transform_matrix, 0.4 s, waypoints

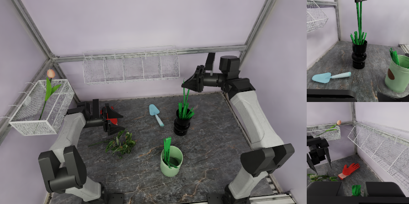R 413 -92 386, 36 91 -21, 93 -38 -4, 5. L 317 217 221, 26 -95 -18, -96 -27 2, 74. Camera -96 43 858, 66 1 -75, 0 -100 -2
right matrix: 0.112 0.926 0.361 0.413 0.180 -0.376 0.909 -0.092 0.977 -0.037 -0.209 0.386; gripper: 0.005
left matrix: 0.063 -0.964 0.260 0.317 -0.165 -0.267 -0.949 0.217 0.984 0.016 -0.176 0.221; gripper: 0.074

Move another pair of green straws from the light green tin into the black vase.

right matrix: 0.071 0.937 0.343 0.411 0.132 -0.350 0.928 -0.102 0.989 -0.021 -0.148 0.338; gripper: 0.003
left matrix: 0.062 -0.964 0.260 0.317 -0.165 -0.267 -0.949 0.217 0.984 0.016 -0.175 0.222
